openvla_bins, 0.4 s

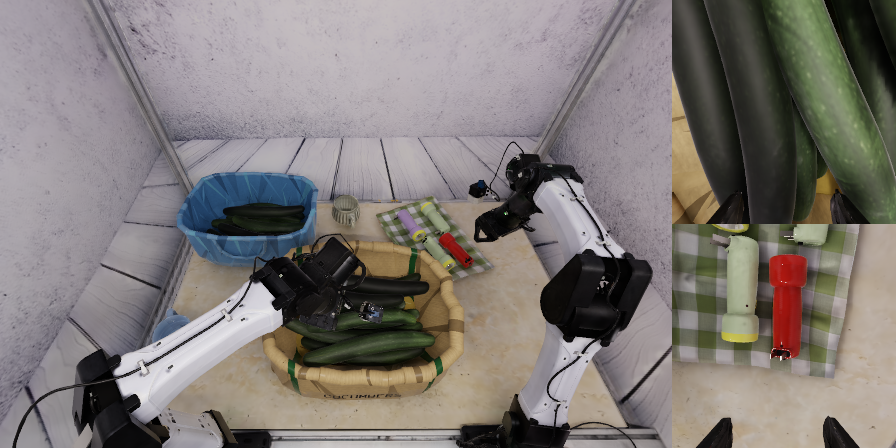R 397 27 811, -11 47 87, 89 -33 30, 48. L -8 169 663, 21 30 93, -26 94 -24, 47. Camera 803, -1 -66 -75

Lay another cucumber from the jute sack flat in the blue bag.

128 128 128 128 128 128 139 131 132 141 127 129 129 136
